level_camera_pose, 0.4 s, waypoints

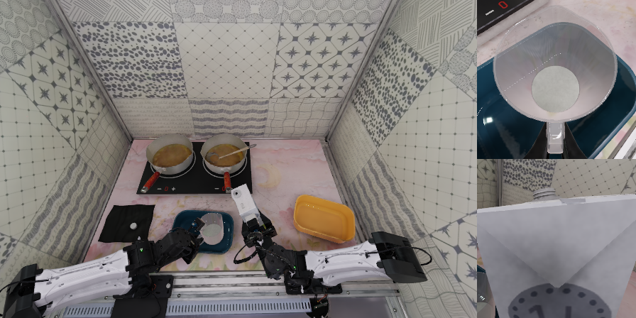R 51 667 300, -34 2 94, 90 -27 33, 50. L -140 807 261, 47 71 52, 73 1 -68, 13. Camera 890, 1 78 63, 100 -1 0
R513667325466502594590473533050 L465702315547571552573501432013

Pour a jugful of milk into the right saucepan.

R509674325461508592577448537006 L464702315548572551573501431035
